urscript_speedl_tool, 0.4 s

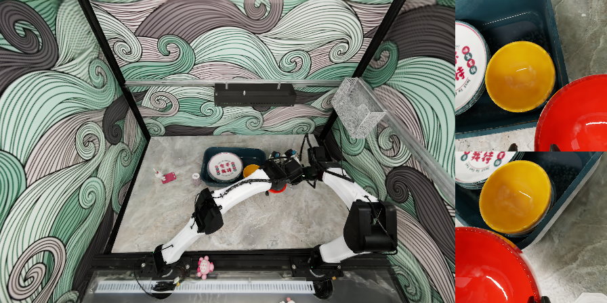R 265 744 476, -57 74 37, 76 30 58, 5. L 166 712 450, -4 79 62, 95 21 -21, 25. Camera 884, 0 76 65, 100 0 0

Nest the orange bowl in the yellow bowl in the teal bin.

speedl(in_tool([0.002, -0.002, 0.002, 0.00, 0.01, 0.00]), a=5) # right
rq_move(255) # right
speedl(in_tool([0.017, -0.045, -0.086, -0.02, 0.01, -0.01]), a=5) # left
rq_move(182) # left
